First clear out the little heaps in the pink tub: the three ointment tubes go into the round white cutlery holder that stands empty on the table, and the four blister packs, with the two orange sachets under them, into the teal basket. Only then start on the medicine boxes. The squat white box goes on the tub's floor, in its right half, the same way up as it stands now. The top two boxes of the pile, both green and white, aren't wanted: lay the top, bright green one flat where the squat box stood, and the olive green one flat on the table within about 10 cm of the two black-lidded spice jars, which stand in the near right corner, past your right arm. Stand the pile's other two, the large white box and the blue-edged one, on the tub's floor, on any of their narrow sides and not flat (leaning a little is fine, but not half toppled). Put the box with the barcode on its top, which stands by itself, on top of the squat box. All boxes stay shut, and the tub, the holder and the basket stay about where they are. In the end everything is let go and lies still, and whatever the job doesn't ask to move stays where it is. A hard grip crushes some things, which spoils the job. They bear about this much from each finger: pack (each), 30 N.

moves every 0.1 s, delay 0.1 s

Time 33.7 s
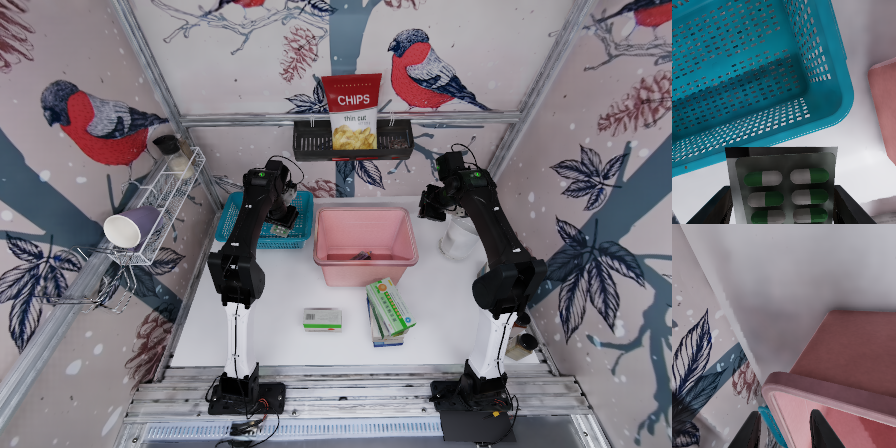C549 R567663401481587545481542411029 L454676400502597524595506469060

R465484495507495488500 L489508534507479485500
R466495496505495488500 L490507542510481487500
R479503499503498491500 L496500535511487491500
R479511501501498490500 L498501535512490493500
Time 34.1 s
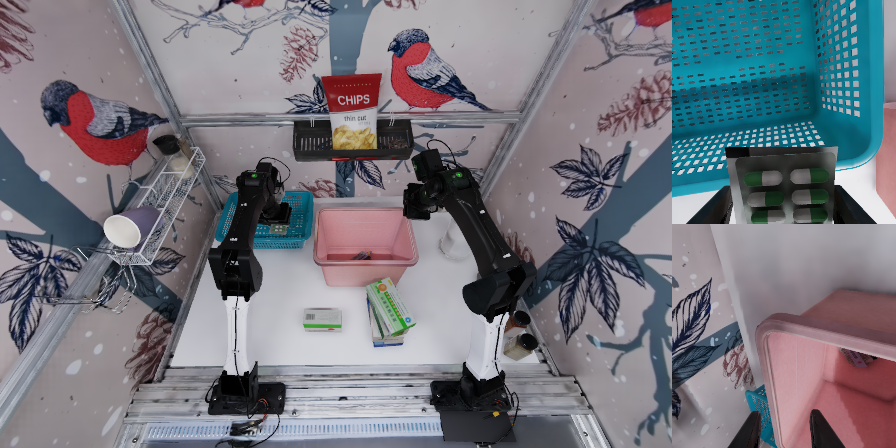C549 R554657398485586549494549413029 L450683408509596525599493489060

R476513501502497490500 L498503535512491494500
R469517500502495488500 L496512538511492495500
R462519498501493488500 L493522538509493496500
R464522499501492488500 L493529533506494499500
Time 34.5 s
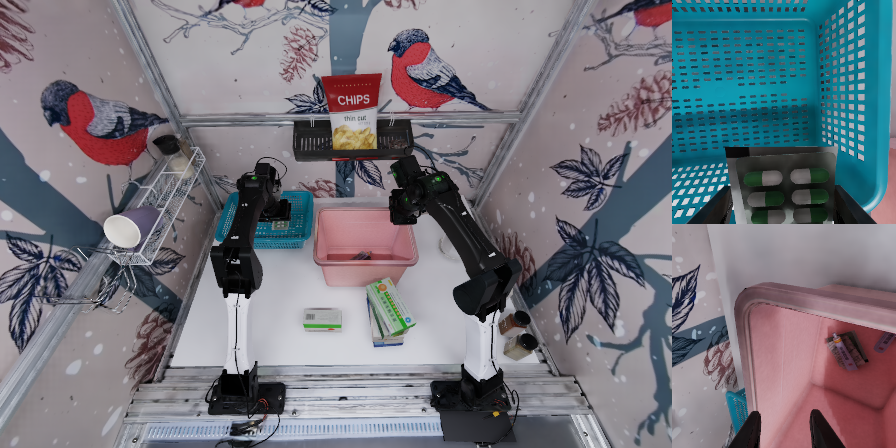C549 R544662397490587547504548412029 L449688416513594531599488496060

R468524501500492487500 L494528528505495501500
R472526500500492487500 L495528523504496505500
R473526500500492488500 L494530520503497508500
R475530498498491488500 L497531514501497511500
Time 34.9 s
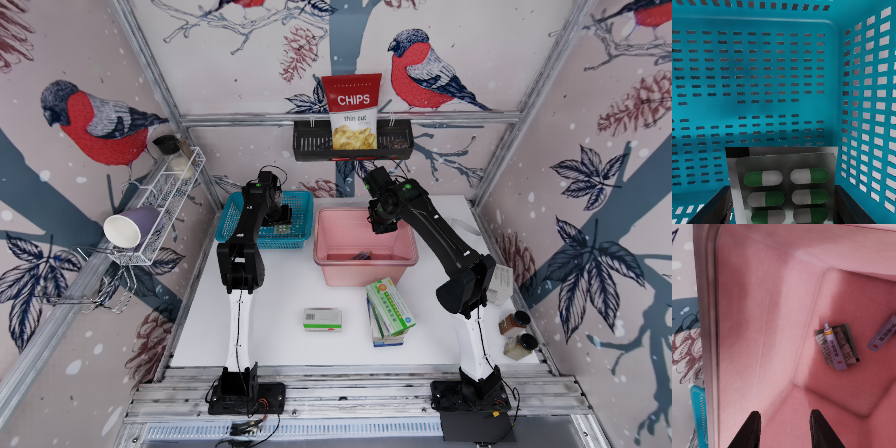C549 R532671395495590544519544412029 L448701422512595530599488499060

R475531499498491489500 L499533509500498512500
R480534500496490489500 L502529507500499510500
R483537499495490489500 L503523508501499507500
R488539498494489490500 L501515511503499505500
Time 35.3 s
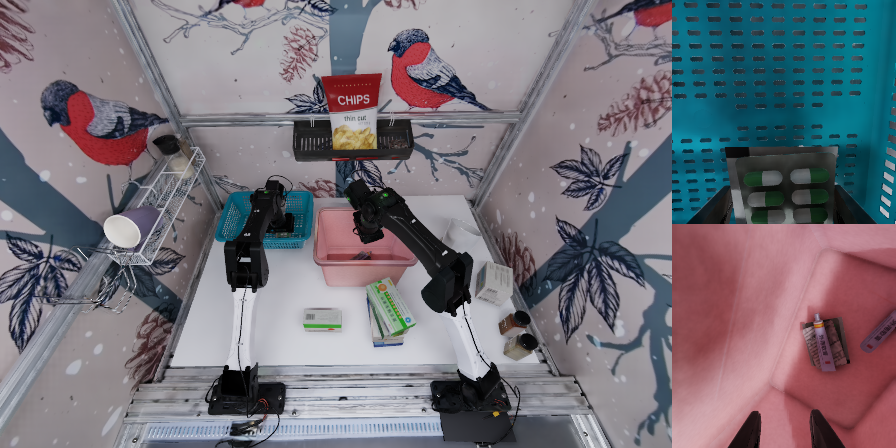C549 R524682394500592539532537413029 L448713422504597525600496499060

R491540496493489490500 L498511511504498504500
R495528497495492493500 L498503510504498504500
R495528496495492493500 L499501509504498503500
R495527495494492494500 L499500508504498503500
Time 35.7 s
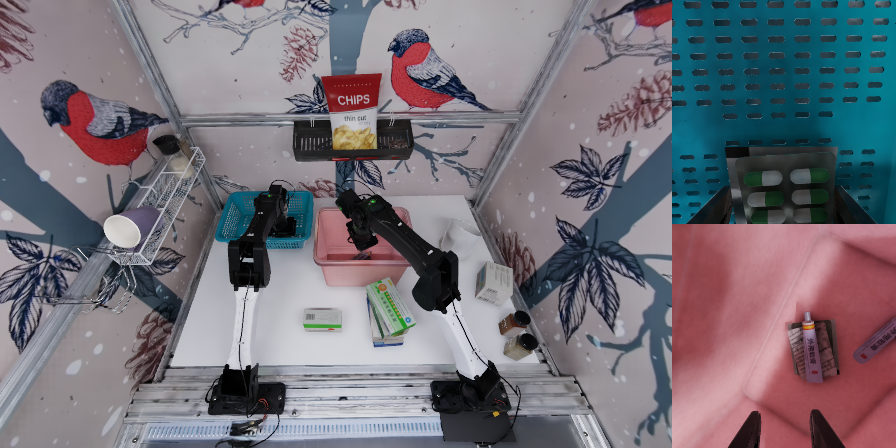C549 R522692393504594533543528414029 L448719422503597523600497499060

R495528494494493494500 L499498509504499503500
R494527493494493495500 L499497509505498503500
R494522493495494496500 L499497508504498503500
R494518493496495497500 L499496508504498503500
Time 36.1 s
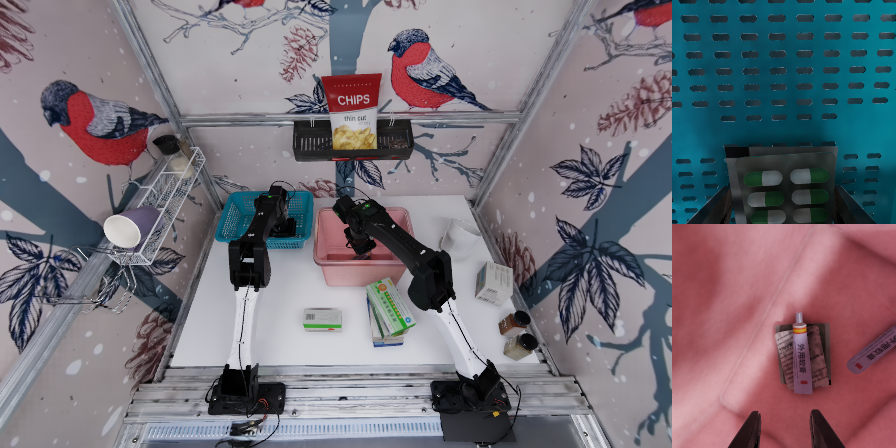C549 R521699392507596528550521416029 L447720422503597523600498499060

R496515494497496497500 L500496508504499503500
R496517494497496497500 L500496508504499503500
R496518494496496497500 L500496508504499503500
R496518495497497498500 L500496507504499502500
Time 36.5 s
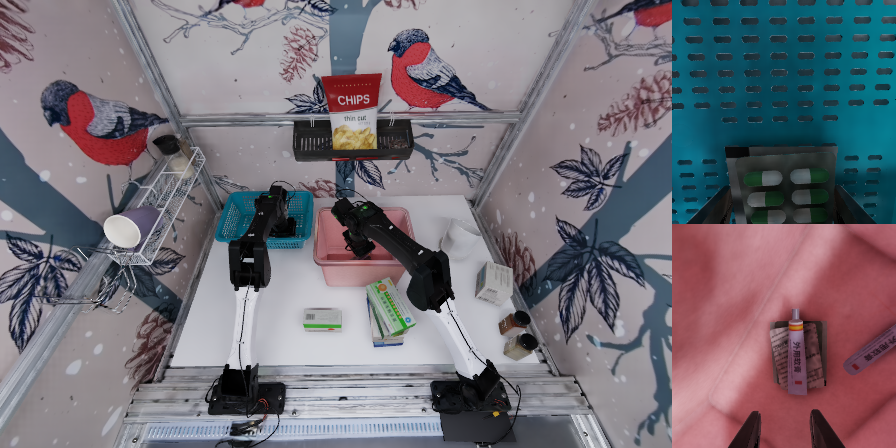C549 R521701391508596526553518417029 L447720423502597524600498500060

R496517495497497498500 L500497506503499501500
R496515495497497498500 L500497504
R495511497 L500498502
R495510497
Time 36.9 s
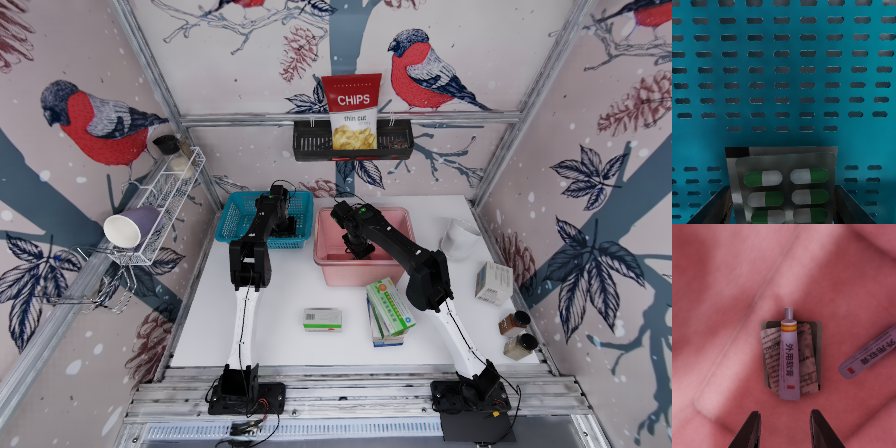C549 R521704390510597524555515418029 L447719424500596527600500500060

R495509497
R495507498 L501498500
R495507498 L501498500
R495507498
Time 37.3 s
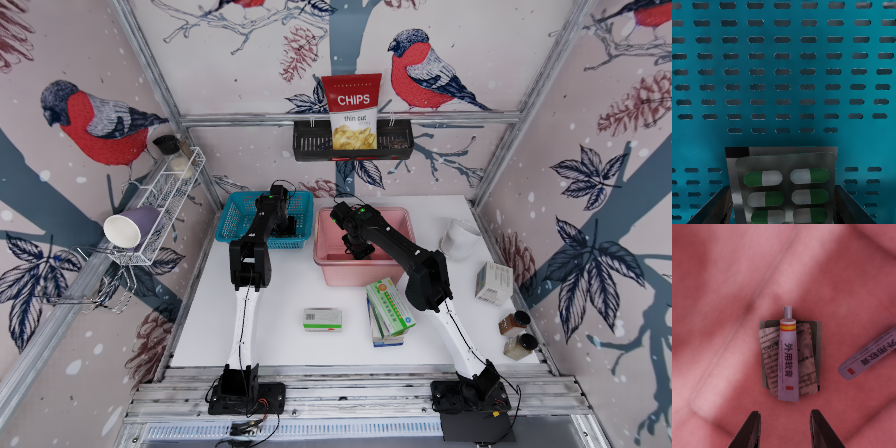C549 R521705390510597523556514418029 L447719425500596527600500501060

R496506498
R497503499 L500500498
L500501498
L500501498
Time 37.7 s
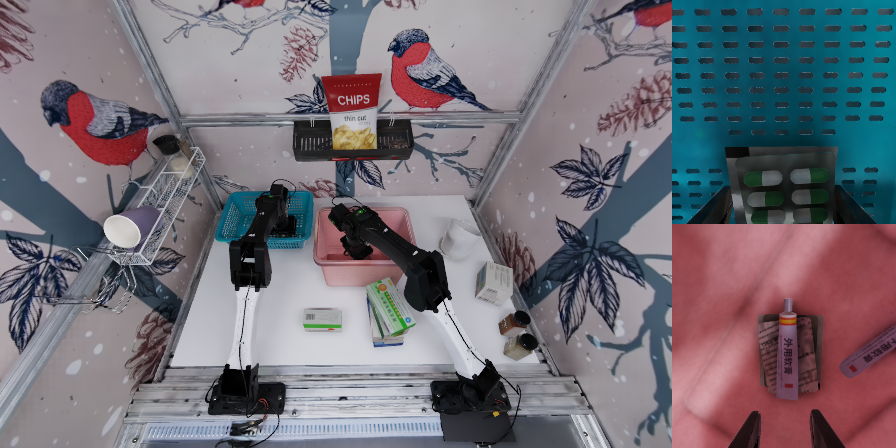C549 R520706389510597523557513419029 L447719425500596527600500501060

L500501498
L500501498
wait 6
R501505502501501500500
R502510503
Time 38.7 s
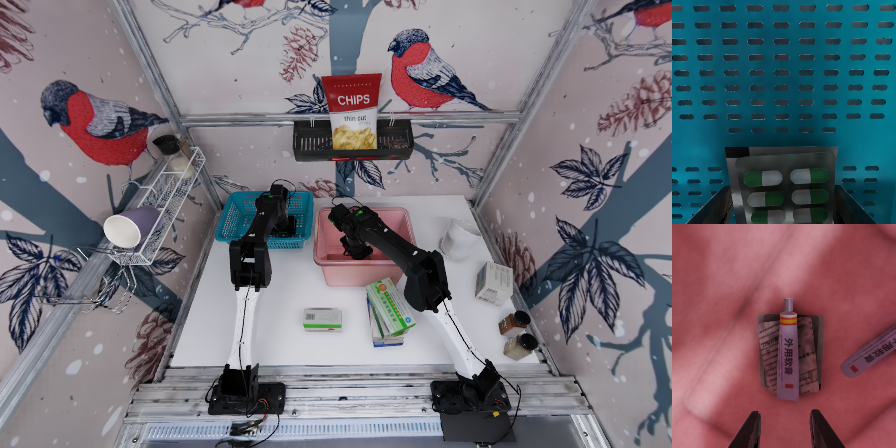C549 R520706389510597523557513419029 L447719425500596527600500501060

R502516504501502499500
R501514506502502498500
R500514507502502498500
R501518506501502497500
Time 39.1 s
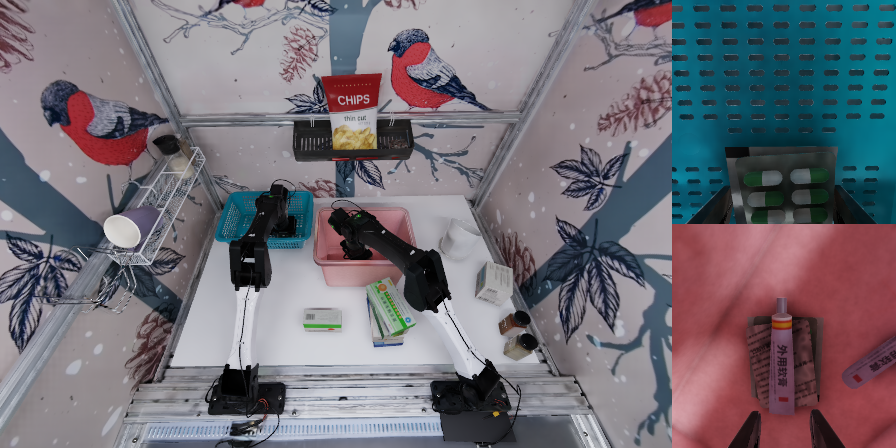C549 R520712389511597521557512419029 L447719425500596527600500501060

R502517505501502496500
R502514504502502496500
R501508504503502497500
R500506504503502497500
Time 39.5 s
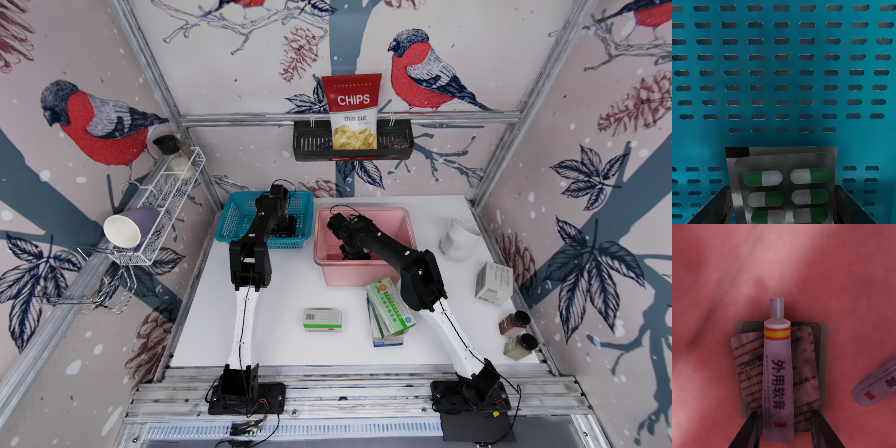C549 R520717389513597520557509418029 L447719425500596527600500501060

R501506504502502497500
R501506504502501498500
R501505503 L500499500500500500521
R501505503 L500499500500500500521
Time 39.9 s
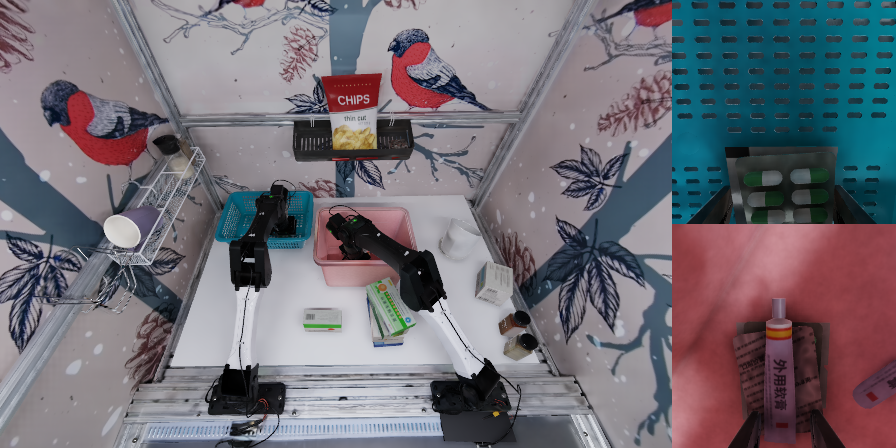C549 R520717389514597521557509418029 L447719425500596527600500501064

R501505503501501498495 L500499500500500500512
R501504503501501498495
R501503503501501499494 L500491497
R501503502501501499494 L500483493
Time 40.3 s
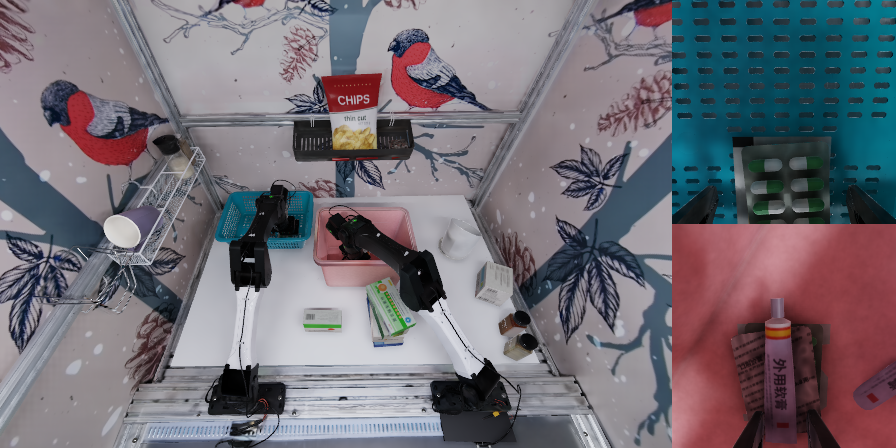C549 R520717390515597521557509418024 L447719424500596526600500501080

R501502501500501499494 L500471491
R500502501500501499494 L501459490503501499500
R501501500500501499494 L504440494507502498500
R501501499499501499494 L506429498511504496500
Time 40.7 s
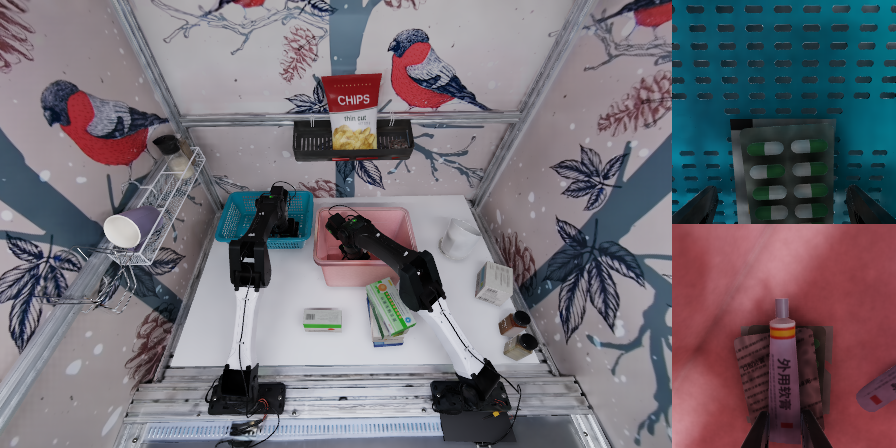C549 R520717390516596522556510418017 L447718421500597522600500501080

R501501498499500499494 L509425501513505495500
R502497498499500500495 L511429498513507495500
R502492497499500500495 L512433494513508495500
R502489496 L513436491513509495500
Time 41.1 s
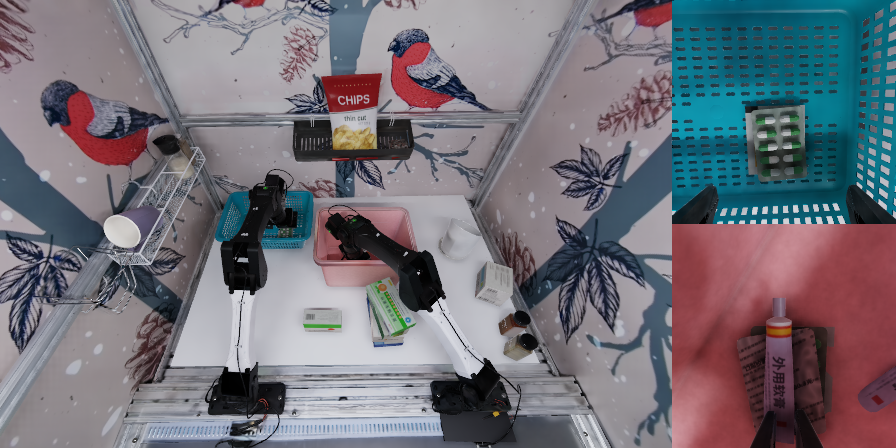C549 R520717390516596523556510418010 L449702421504595531600497498080

R502488496 L511447495512507496500
R502483496499500502500 L514447496514508496500
R501477496500501503500 L517447494515510496500
R501471496500502504500 L520443489515511496500
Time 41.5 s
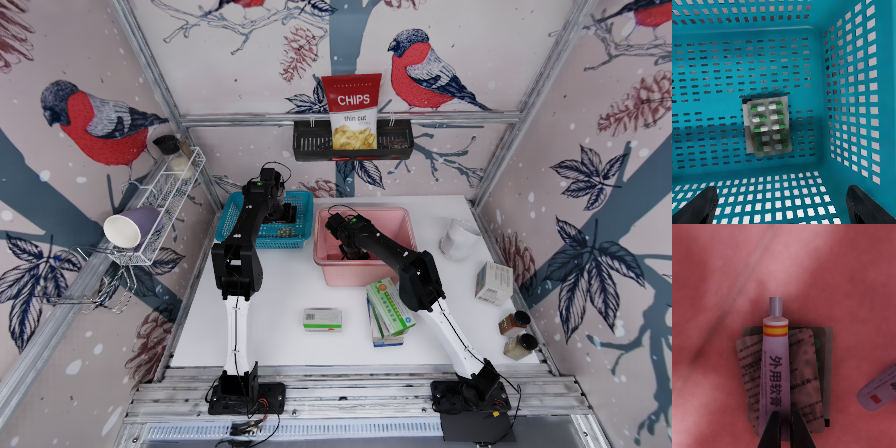C549 R520717390516596523556510418004 L451691417509593536600493493080

R502470496500502504500 L517446495515509496500
R501458498501508510500 L523439491517512496500
R500448500502514515500 L528436484518514496500
R499432503506518520500 L536436480517517496500
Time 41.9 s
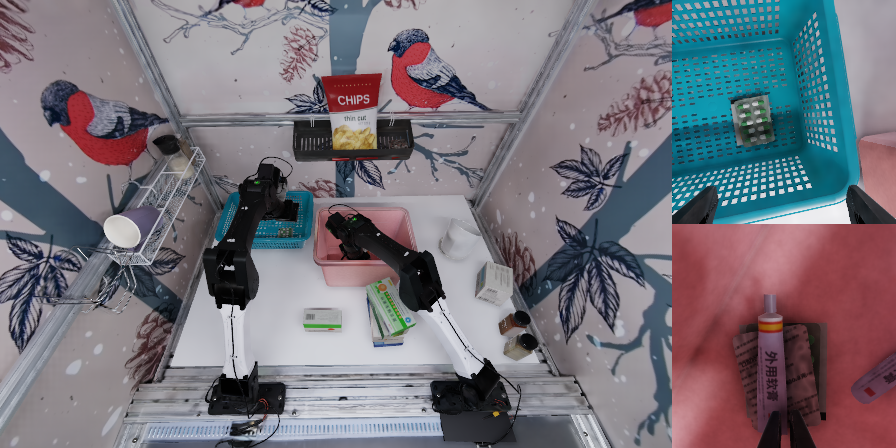C549 R520716389515597521553510416004 L456680412515590542598491484080

R501419506509520522500 L541432482518518496500
R502427504508515518500 L530446492515513497500
R499428502510513517500 L525459494512511498500
R498433501510511516500 L522465496511510499500
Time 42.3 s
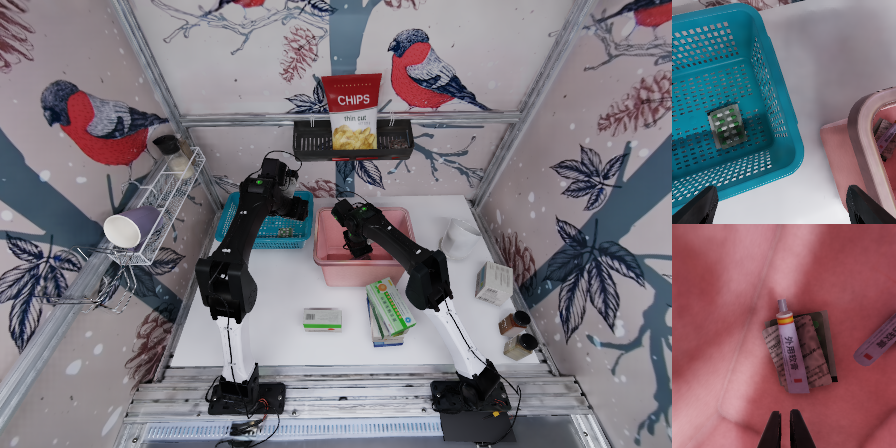C549 R520702392504597526536522409004 L466667406523585548595491470080

R499435501510510515500 L522465495510510499500
R503431501512509515500 L526462494511511498500
R506427502514508514500 L528460493511512498500
R508423503516507514500 L527462492511512498500
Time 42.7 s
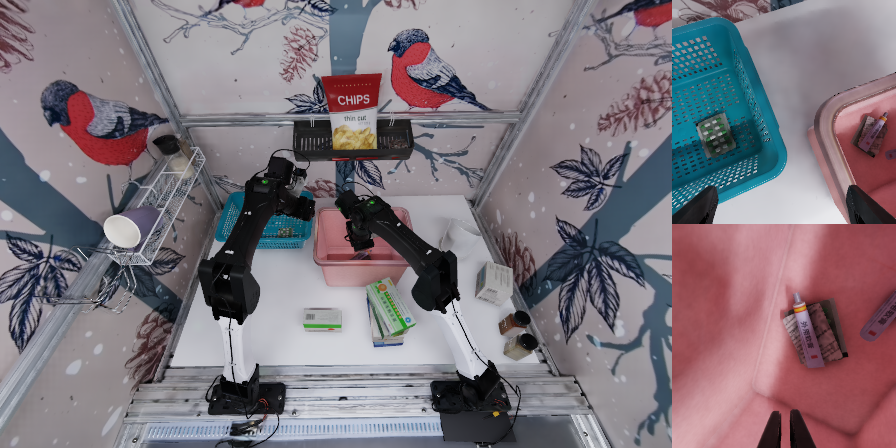C549 R519691393498595532524532408004 L473664405527583548592492462080

R514423505516506513500 L529463491511512498500
R520428506515506511500 L530465490510512498500
R525433507514506510500 L529465490510511498500
R529436507513506509500 L529466490510512498500
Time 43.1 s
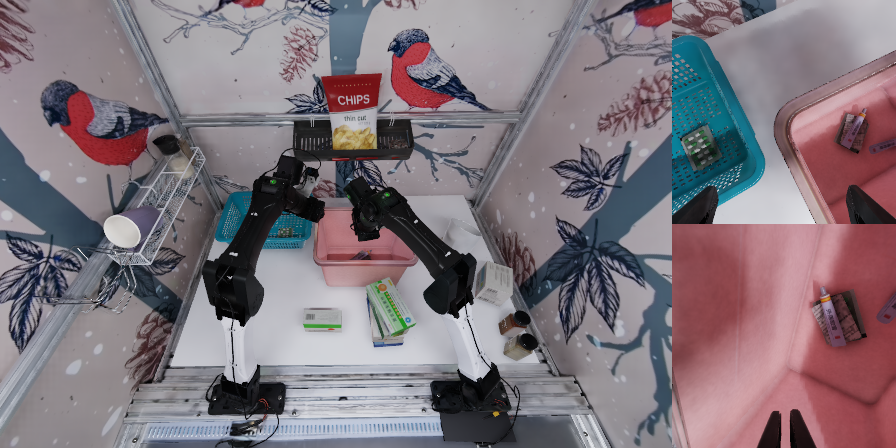C549 R522675394491590543515544412004 L481661403532582548588493453080

R531437506513506508500 L530471489509512498500
R530440505513505508500 L528474489508511498500
R533441505512505509500 L532477488508512498500
R535442506512504509500 L536479487507513499500
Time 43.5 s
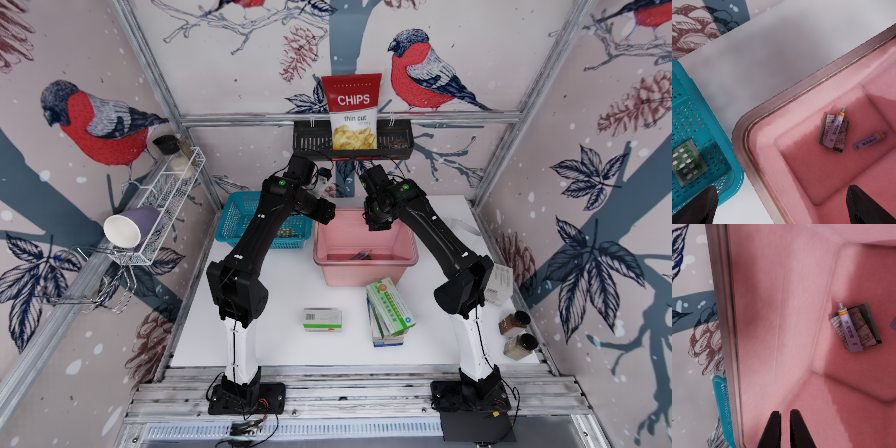C549 R530665398490586550507551414004 L490659399536581546583495444080

R538448507511504510500 L540484487506514499500
R538453507510503511500 L541490488505515500500
R538459506509502512500 L539503492503514501500
R537462505509502512500 L537515495500513503500
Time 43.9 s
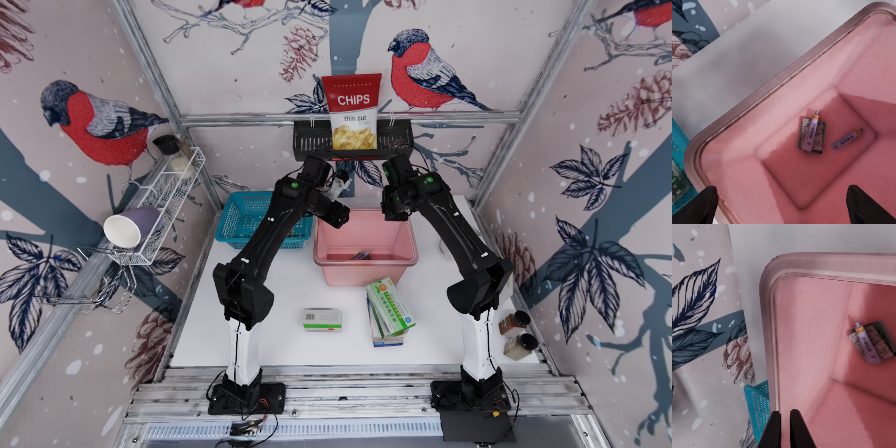C549 R543658402490583556496555417004 L502657395541580544575497434080

R537466505508501513500 L534521497499512503500
R536468504508501513500 L532522499500511503500
R535471504508501513500 L527522500501509503500
R534473503507501513500 L525522503502508502500
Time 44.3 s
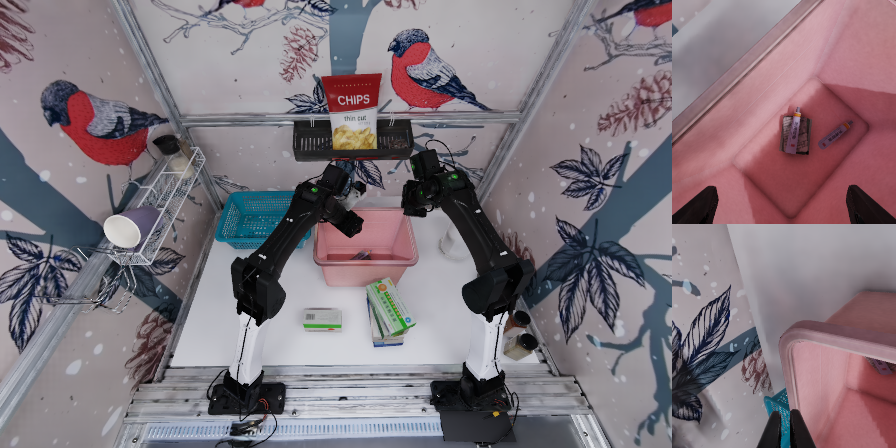C549 R557658405487582556485554417004 L512667392542584535568497426080

R533473502507501513500 L523526505503507502500
R533474502506501513500 L521531508503507502500
R533475501506500513500 L519535509503506502500
R533475502506500513500 L517535511504505502500
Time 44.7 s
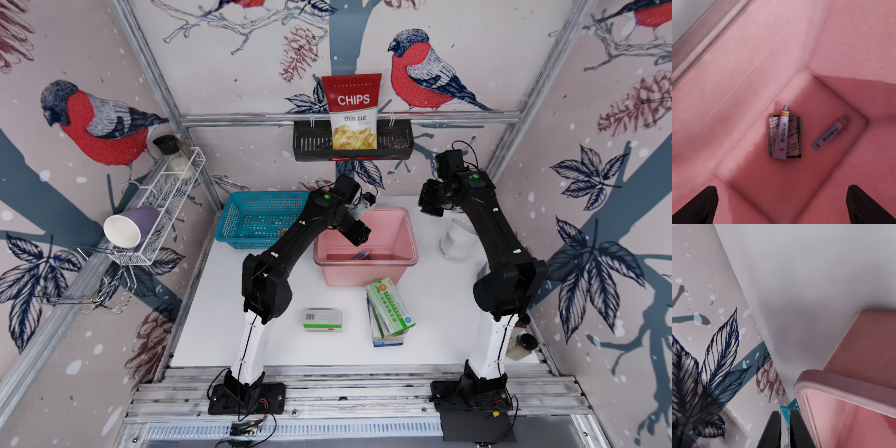C549 R571660408483581556473551418004 L518677391540587530563497422080

R532479501505500513500 L516535511505505501500
R531482501504501513500 L516533511506505501500
R530487501502501514500 L515534512506505500500
R530491502501501514500 L514534513506504500500
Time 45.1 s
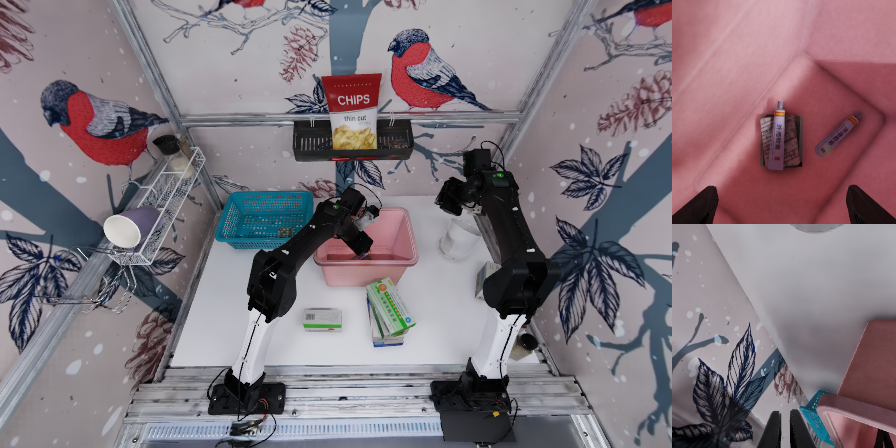C549 R585659409478579557462547420004 L520690391538589526560498420080

R530496503499501515500 L513535512505504500500
R530498501498501515500 L512535512505504501500
R529499499498502516500 L511530510505504500500
R527499496498502516500 L510526509505503500500
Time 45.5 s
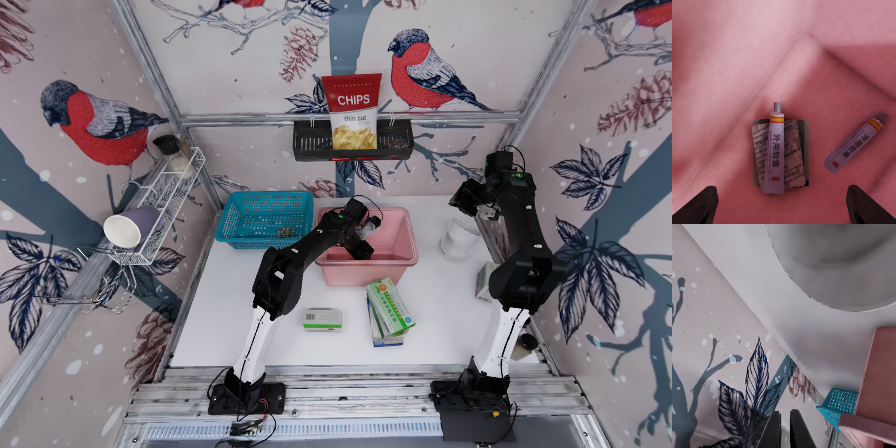C549 R598664412472579555451538421004 L522703392536590525558499419080

R515493495500500513500 L508514508505502499500
R511493496500500512500 L508508509505502499500
R509492497500501512500 L507505508504502499500
R509492498500501512500 L507506507504503499500
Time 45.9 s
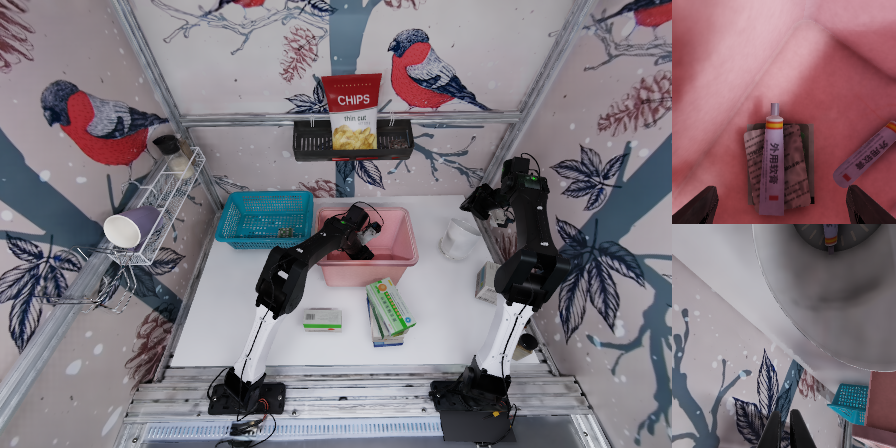C549 R607668411467578553443528422004 L523709392535590525557500418080

R506491497501501509500 L506505506503503499500
R506491496501501508500 L506504505503502499500
R503489496501501508500 L506504504503502499500
R503491497501500508500 L506505504503502499500
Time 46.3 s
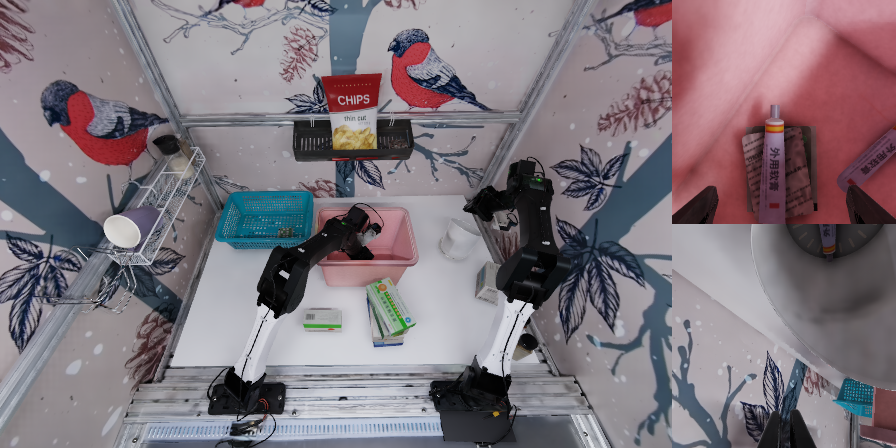C549 R611671412464577552439523424004 L523711392535591524557500418080

R502491498501500507500 L505505504503502500500
R503490497501500507500 L505504504503502500500
R502489497502501506500 L505503504503502499500
R500487497502500506500 L505501504503502499500
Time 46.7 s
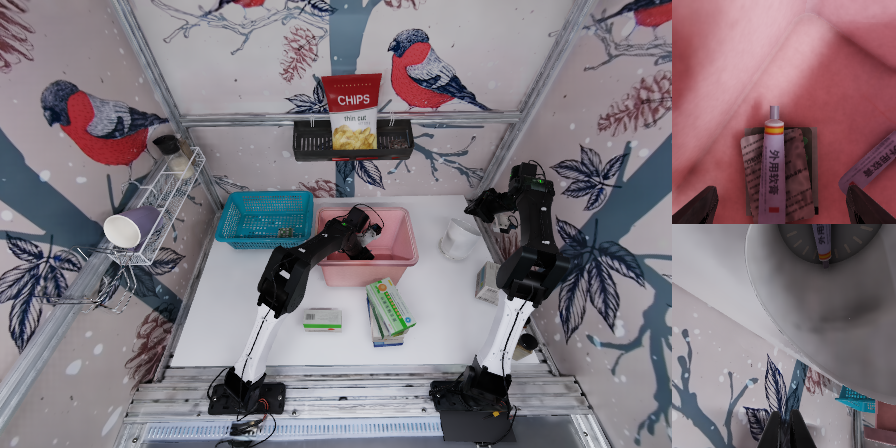C549 R613673412461577550437518424004 L523712392534591524557501418080

R500488497502500506500 L505501504503502499500
R501489498502500506500 L505500504503502499500
R500488498502500505500 L504501503
R499486498503500504500 L503501502
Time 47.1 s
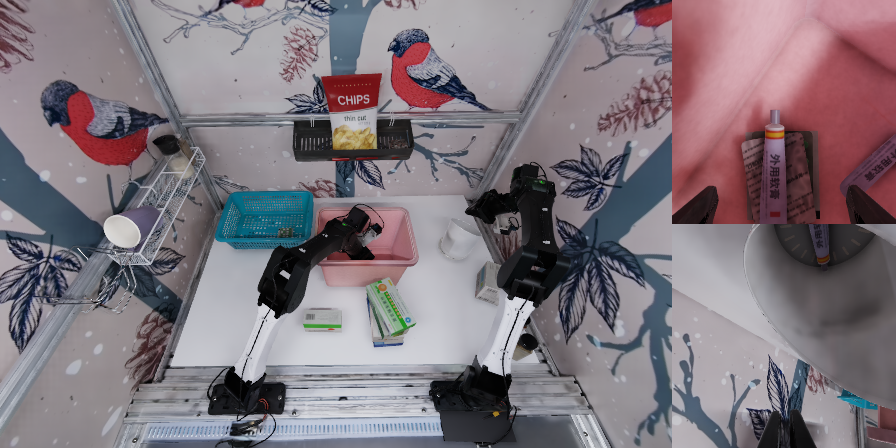C549 R614675412460577550436515425004 L524712393535590526556502417080

R497483497503499503500 L502501501
R496483497504499503500
R496483497504499503500
R497483498504499503500
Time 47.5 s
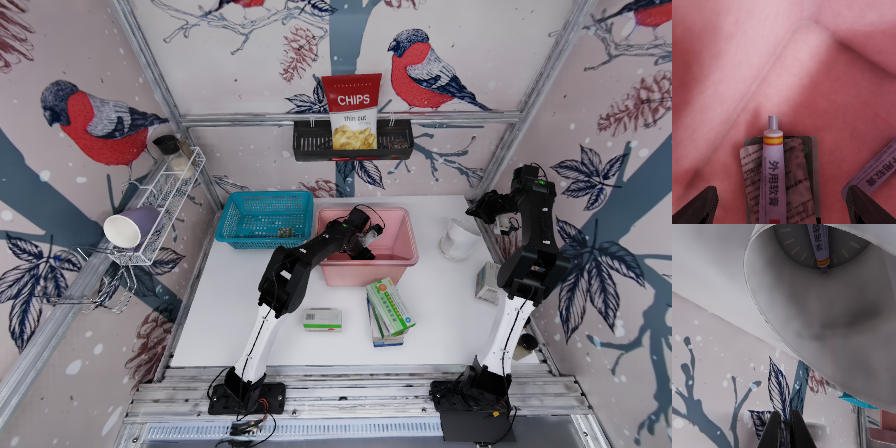C549 R614675412460577550435515425004 L524713393536590526555502417080

R497484497503499503500
R498485498503499502500
R499487498
R499491498
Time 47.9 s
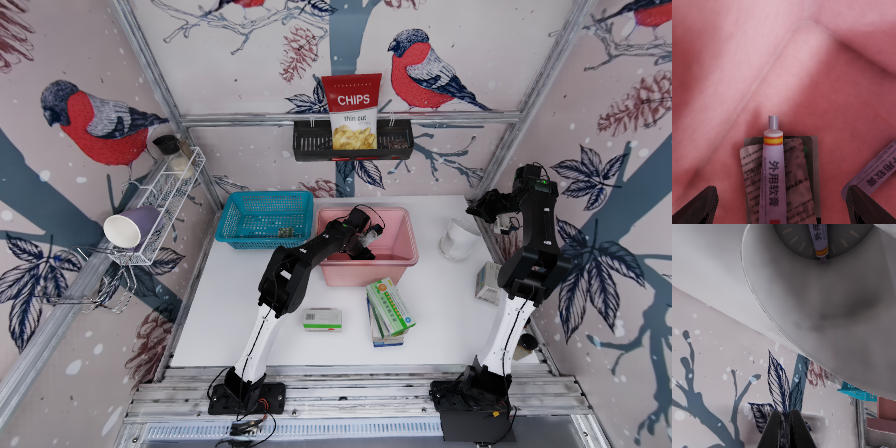C549 R614673412457575551435514425004 L524713393536590526555502417080

R499494498
R500495499
R500495499
R500495500
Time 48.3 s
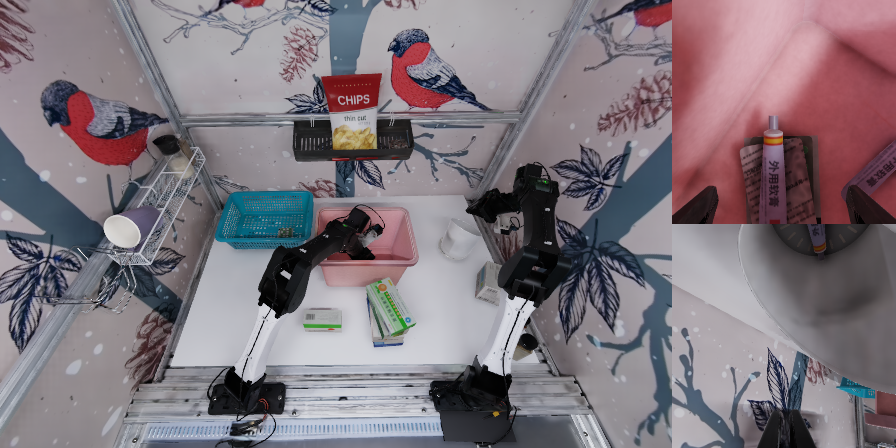C549 R614672411456574551435513425004 L524713393536590526555502417080

R500496500
R500496500
R500497500
hold
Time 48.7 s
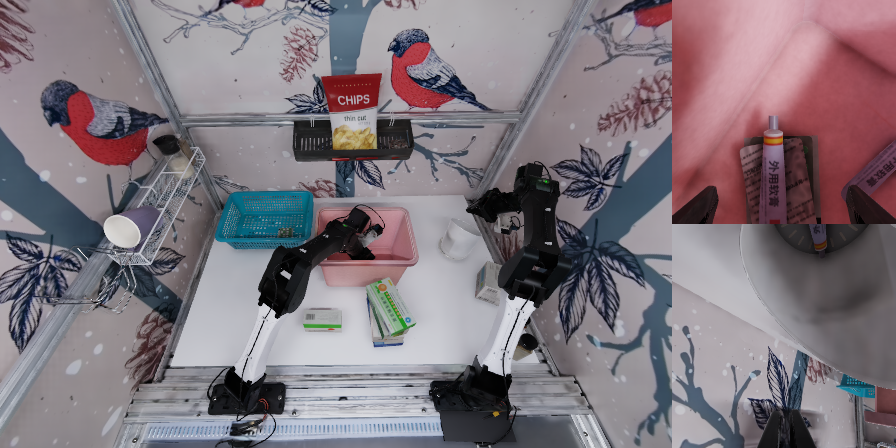C549 R614671411457574551435514425004 L524713393536590526555502417080

hold
hold
hold
L503498505502501499495
L507497510504501498495
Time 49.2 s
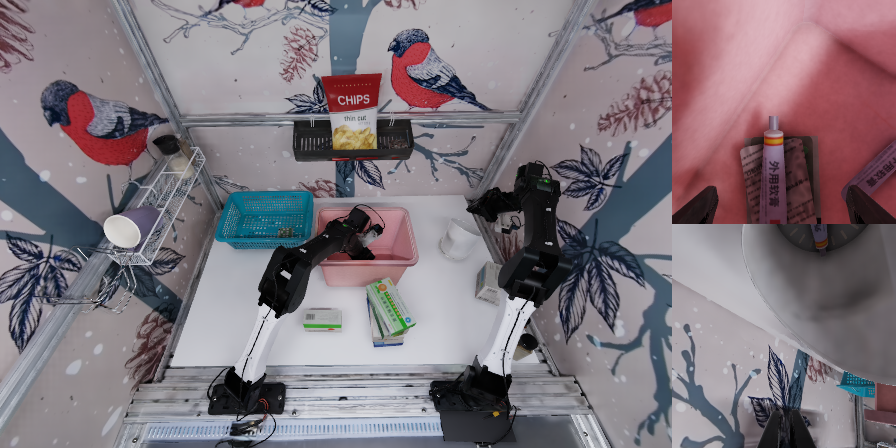C549 R613671411457574552435514425004 L524713393536590526555502417079

L508499512505502497494
L508502512505502497494
L506506509504502498494
L504508506503502499494
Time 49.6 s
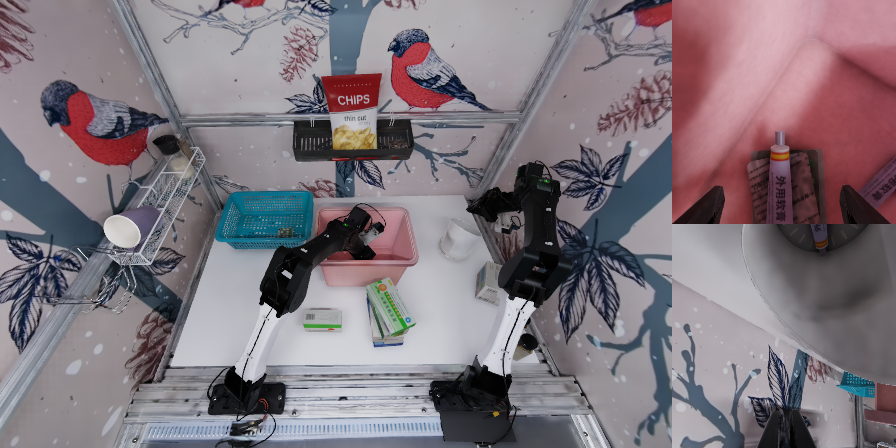C549 R613671411457574552435514425004 L526712396537588529555504417071

L503508504502501499494
L502509503501501499494
L501510501501501499494
L499512499500501500494
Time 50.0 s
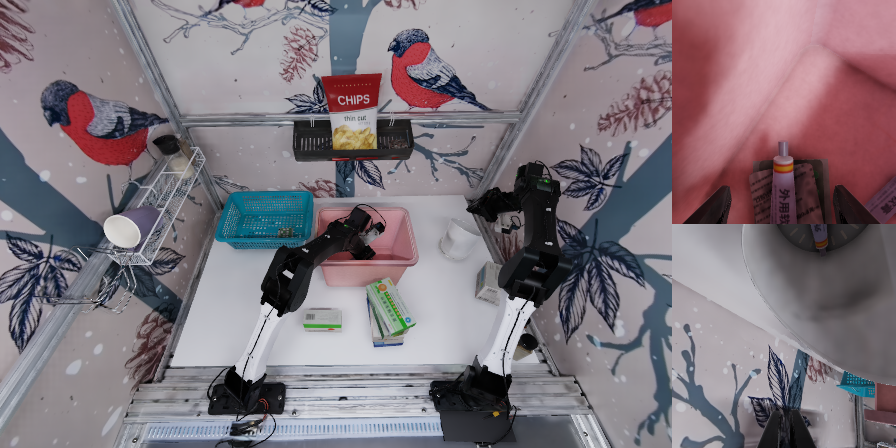C549 R613671411457574552435514425004 L527714397538587530555505416062

L499511498499501500494
L499510498499501500494
L499509498499501500494
L499508498499501500494
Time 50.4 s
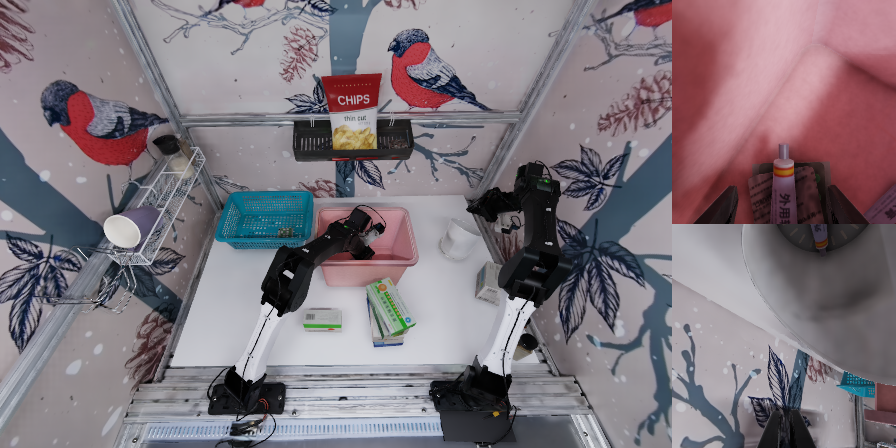C549 R614671411457574552435514425004 L527714397539587531555505416053

L499508498499501500494
L499508498499501500494
L498508498499501500494
L499506498499501500494
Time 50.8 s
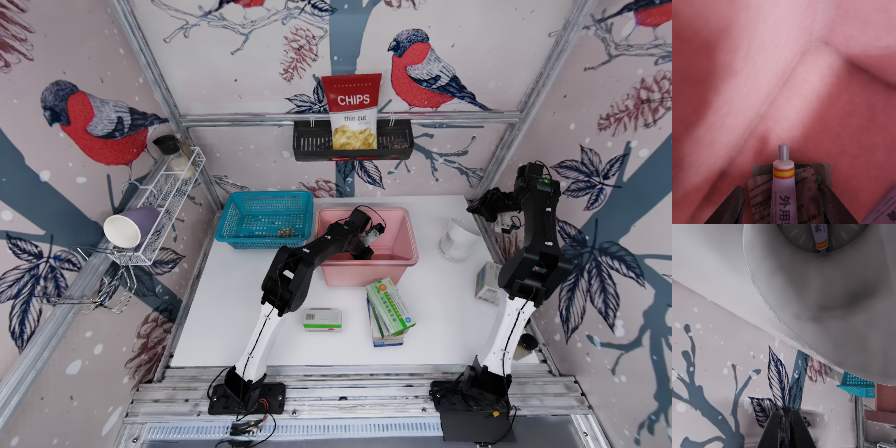C549 R614671411457574552435515425004 L527715397538587530554505416044

L499503499500500500494
L499501500500500500494
L499501500500500500494
L498500500500500501494
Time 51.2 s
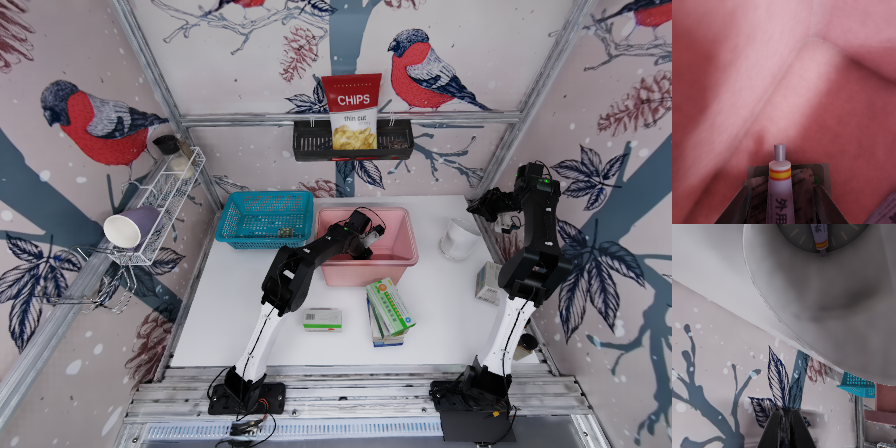C549 R614671411457574552436515425004 L527716397539587530554505416036

L498500500500500501494
L499500500500500501494
L498500500500499501494
L499500500499499501494
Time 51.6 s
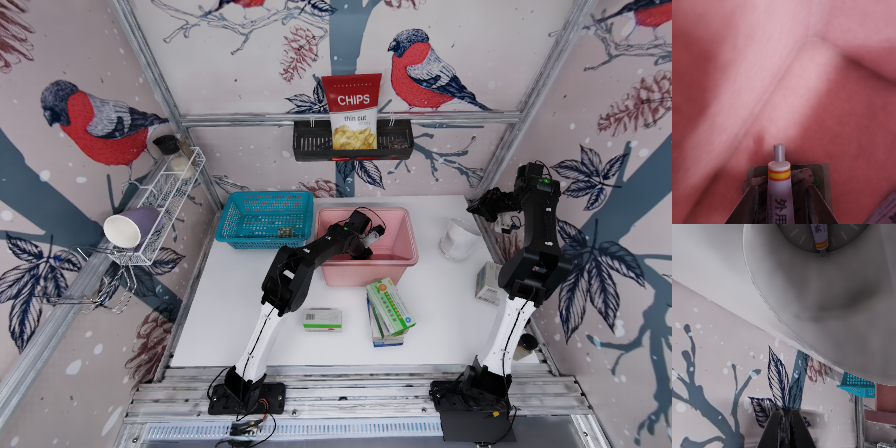C549 R614671411457574552436515425004 L527716397539587530553505416027

L498500500499499501494
L498500500499499501495
hold
hold
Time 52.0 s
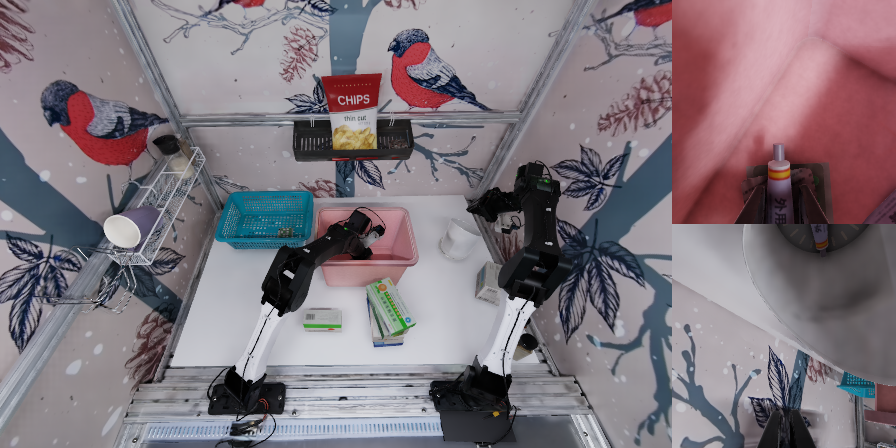C549 R614671411457574552436515425004 L527716397539587530553505416020

hold
hold
L500500500500500500495
L500500500500500500495
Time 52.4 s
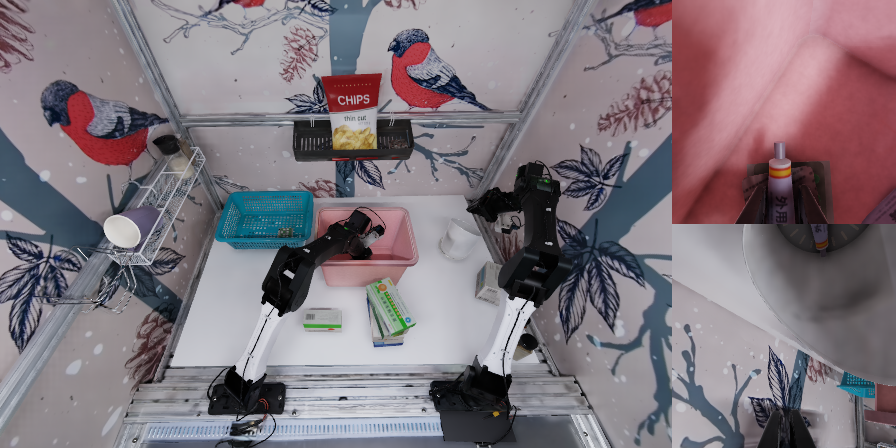C549 R614671411457574552436515425004 L527716397538588529553505416018

L501500500501500499494
L501500501501500499494
L501500500500500499495
L501500501500500499495
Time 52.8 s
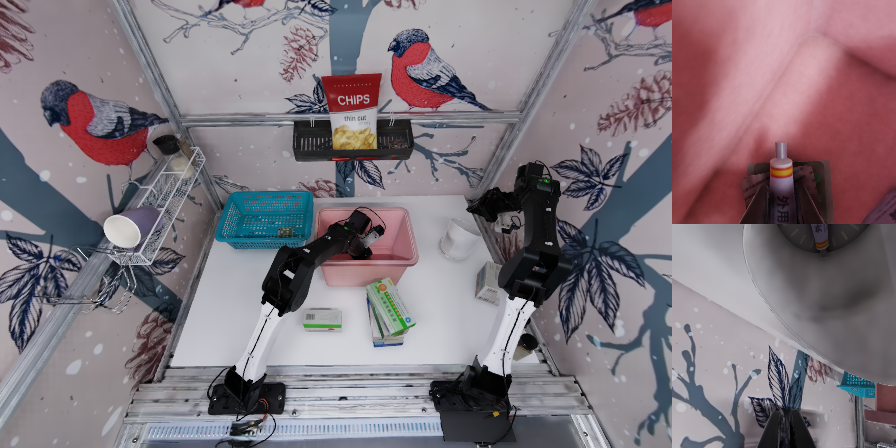C549 R614671411457574552436515425004 L527717397538588529554505416015

L501500500501500499507
hold
hold
hold
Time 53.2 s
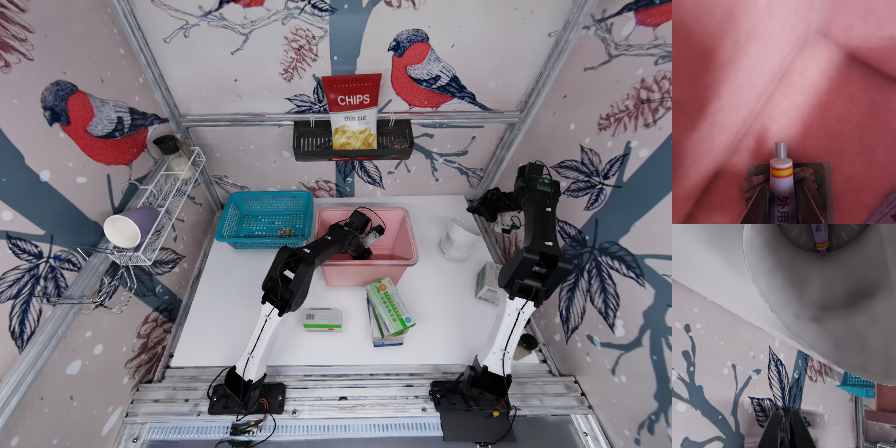C549 R614671411457574552436515425004 L527717397538587530554505416015

L497494497
L495488495500501500500
L490486487498506502500
L486484480495510504500
